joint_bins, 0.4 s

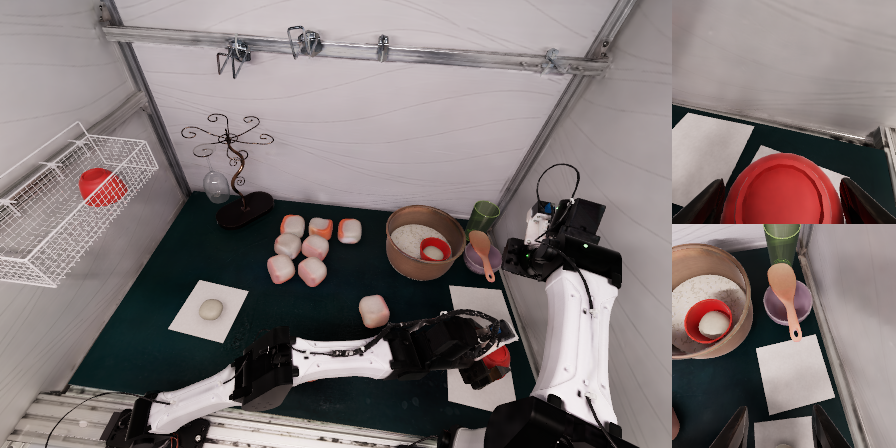R joints -22 82 91 -59 -7 -7, 350 -425 288, 63 -14 -77, -21 -98 0, 42. L joints -74 151 134 -3 0 0, 200 -396 149, 26 -91 -34, -96 -28 1, 78. Camera -91 -58 804, 69 4 -72, 10 -99 4

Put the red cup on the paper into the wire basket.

128 128 128 128 128 128 112 132 78 62 140 118 124 194
